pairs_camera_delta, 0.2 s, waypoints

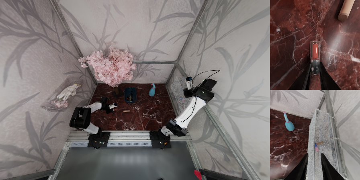R 438 7 638, 20 -13 97, 95 -23 -23, 35. L -277 252 927, 36 46 81, 44 68 -58, 21. Camera 899, 2 -64 -77

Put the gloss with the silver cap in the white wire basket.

R: position x=-30 y=-2 z=+14 rotation rx=+1.1 ry=-3.6 rz=+1.8 grip=+1 | L: position x=+21 y=-33 z=-24 rotation rx=+1.2 ry=+0.0 rz=-0.3 grip=-7
